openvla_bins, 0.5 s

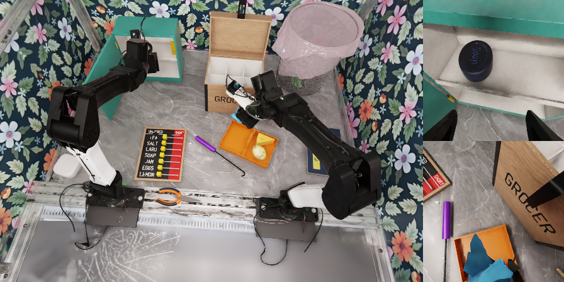R 102 -95 845, -40 -1 92, 66 -69 28, 24. L -263 -318 948, -13 -53 84, 99 -11 8, 72. Camera 878, 0 -46 -89

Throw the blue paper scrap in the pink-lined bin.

143 105 107 141 135 153 0 164 159 116 119 132 143 198
